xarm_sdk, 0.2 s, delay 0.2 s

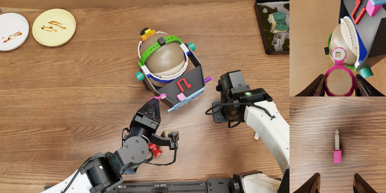R 244 -218 63, 13 0 -99, 1 -100 0, 37. L 235 21 239, 89 -40 -22, -15 20 -97, 33. Camera 36 34 888, 33 1 -94, -3 -100 -3
right.set_servo_cartesian([244.2, -217.7, 62.9, -179.9, -7.4, 0.3])
right.set_gripper_position(336)
left.set_servo_cartesian([234.7, 21.4, 239.5, -102.8, 6.8, -115.7])
left.set_gripper_position(302)

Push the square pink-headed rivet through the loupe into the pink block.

right.set_servo_cartesian([244.1, -217.8, 63.1, -179.9, -7.4, 0.3])
right.set_gripper_position(325)
left.set_servo_cartesian([235.6, 19.1, 239.6, -103.4, 8.2, -115.8])
left.set_gripper_position(0)
